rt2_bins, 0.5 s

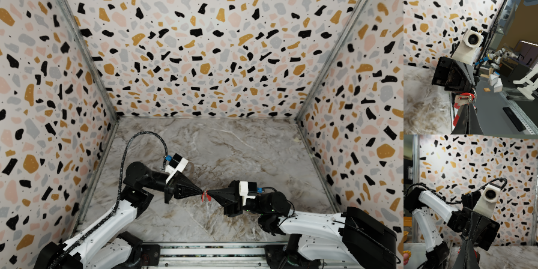R 118 17 319, 5 91 41, 99 -9 6, 1. L 126 59 312, -28 -96 5, -89 28 36, 2. Camera -121 57 875, 64 -1 -76, 0 -100 2

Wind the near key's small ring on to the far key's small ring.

0 128 128 129 128 128 128 255 127 128 127 129 129 127 255
